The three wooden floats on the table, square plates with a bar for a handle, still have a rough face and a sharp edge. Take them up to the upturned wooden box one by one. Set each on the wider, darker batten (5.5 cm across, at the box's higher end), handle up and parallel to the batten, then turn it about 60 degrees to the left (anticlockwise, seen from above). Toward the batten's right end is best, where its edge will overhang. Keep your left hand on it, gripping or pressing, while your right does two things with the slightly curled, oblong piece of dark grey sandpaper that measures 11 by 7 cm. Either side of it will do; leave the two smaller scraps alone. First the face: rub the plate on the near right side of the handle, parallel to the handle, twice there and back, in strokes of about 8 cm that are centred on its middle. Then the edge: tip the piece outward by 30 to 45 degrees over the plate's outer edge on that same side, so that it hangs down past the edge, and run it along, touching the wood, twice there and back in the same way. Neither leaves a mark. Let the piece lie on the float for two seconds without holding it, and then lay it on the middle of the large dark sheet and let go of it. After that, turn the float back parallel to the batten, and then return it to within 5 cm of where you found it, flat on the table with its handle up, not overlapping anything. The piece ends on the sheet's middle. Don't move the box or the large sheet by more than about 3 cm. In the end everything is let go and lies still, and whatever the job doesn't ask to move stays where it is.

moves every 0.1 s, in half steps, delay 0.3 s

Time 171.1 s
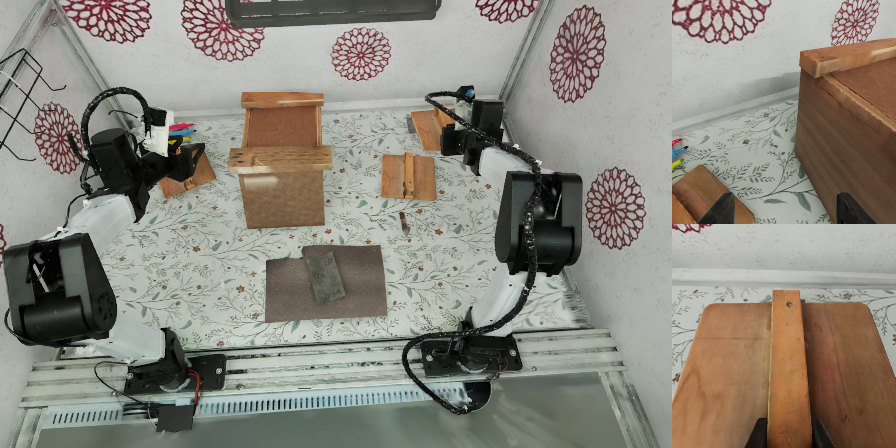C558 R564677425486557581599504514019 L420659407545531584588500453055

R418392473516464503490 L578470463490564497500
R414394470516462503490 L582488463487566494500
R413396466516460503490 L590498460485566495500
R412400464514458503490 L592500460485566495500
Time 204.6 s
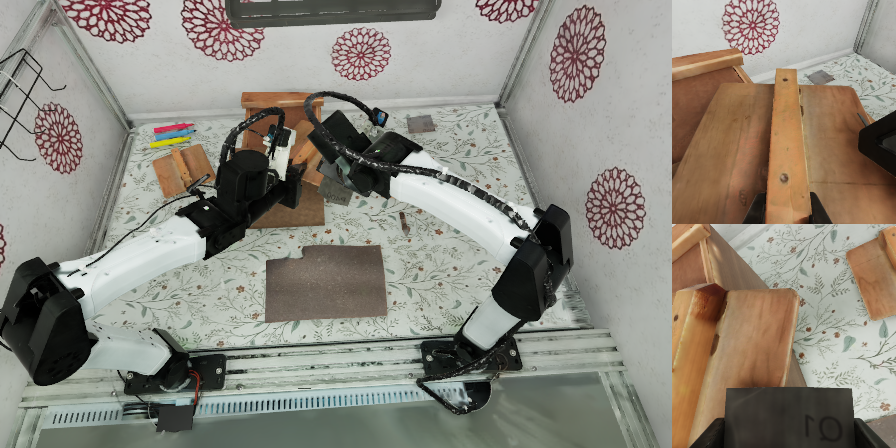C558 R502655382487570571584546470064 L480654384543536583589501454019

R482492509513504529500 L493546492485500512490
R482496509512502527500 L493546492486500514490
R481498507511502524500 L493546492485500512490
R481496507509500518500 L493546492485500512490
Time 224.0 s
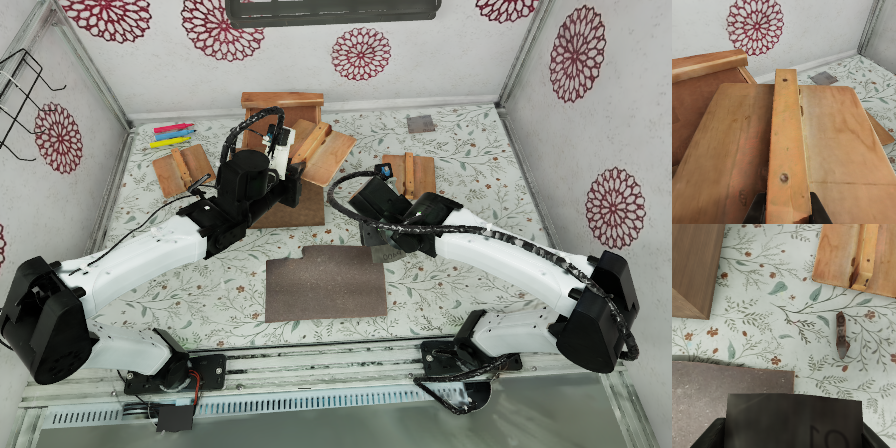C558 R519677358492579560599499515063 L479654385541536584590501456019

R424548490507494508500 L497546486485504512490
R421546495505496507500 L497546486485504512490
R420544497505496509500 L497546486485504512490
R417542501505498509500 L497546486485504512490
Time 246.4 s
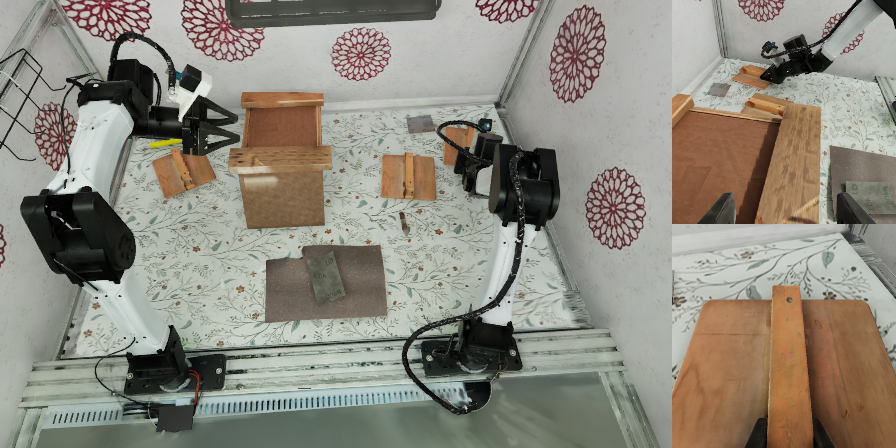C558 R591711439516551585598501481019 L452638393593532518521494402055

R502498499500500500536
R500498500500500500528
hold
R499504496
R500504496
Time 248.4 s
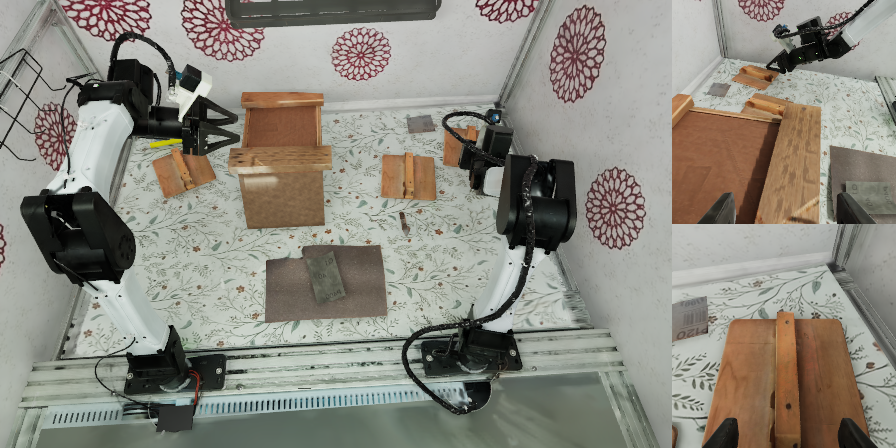C558 R590695430516549586598501481054 L452638393593532518521494402055

R501494497
R502492499
R503494501
hold
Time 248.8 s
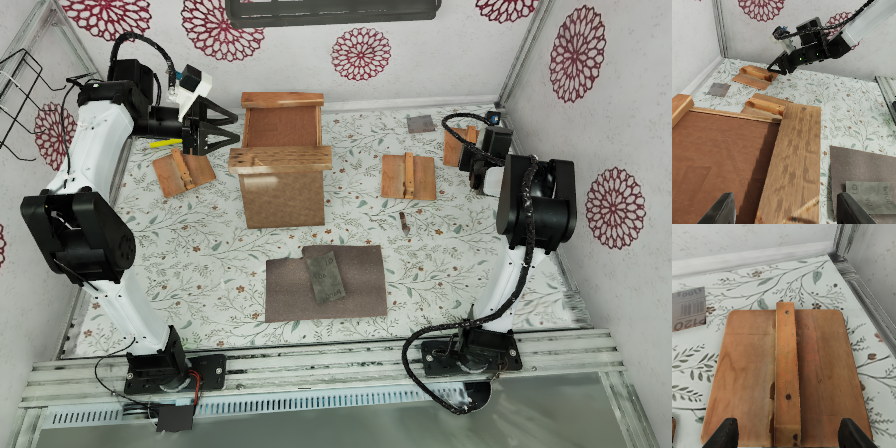C558 R590697429515552584598501481054 L452638393593532518521494402055

hold
hold
hold
hold
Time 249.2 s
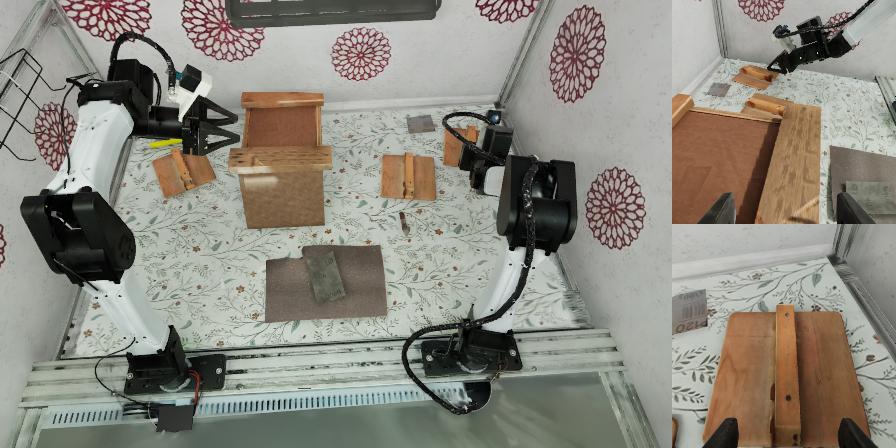C558 R590696429516551585598502481054 L452638393593532518521494402055

hold
hold
hold
hold
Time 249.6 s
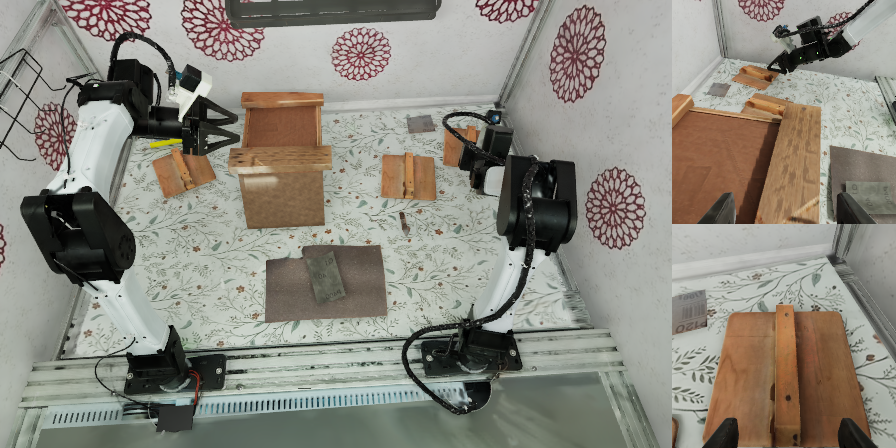C558 R590696429516551585598502481054 L452638393593532518521494402055

hold
hold
hold
hold
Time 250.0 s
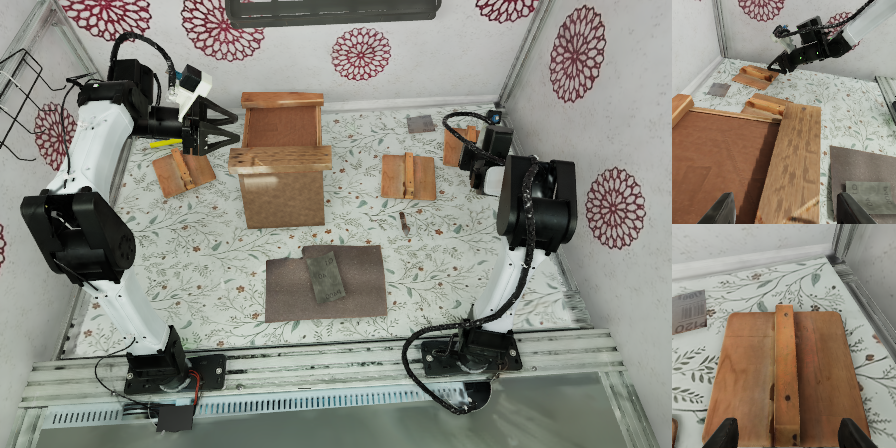C558 R590696429516551585598502481054 L452638393593532518521494402055

done
